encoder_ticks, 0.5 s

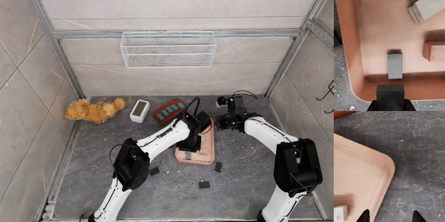R joints 12 103 74 -23 -2 -3, 461 -206 115, 58 16 -80, 26 -96 0, 43. L joints -47 129 117 -71 -5 -38, 324 -39 96, 15 -4 -99, -17 -99 1, 24. Camera -122 55 885, 65 0 -76, -1 -100 -1
2180,3222,2886,1781,2022,2009,43,1508,3510,3381,1243,1988,1612,24

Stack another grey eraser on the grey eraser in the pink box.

2120,3107,2769,1721,2041,2028,44,1506,3591,3505,1177,1985,1596,10
